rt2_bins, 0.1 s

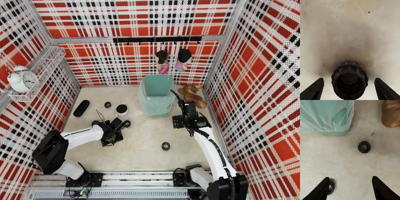R 283 -256 186, 55 9 -83, 17 -98 0, 72. L 233 176 22, 23 13 -96, 37 -93 -4, 80. Camera -129 -86 890, 63 1 -78, 0 -100 -2

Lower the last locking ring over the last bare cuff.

0 128 128 128 128 128 128 64 129 128 136 128 128 128 42
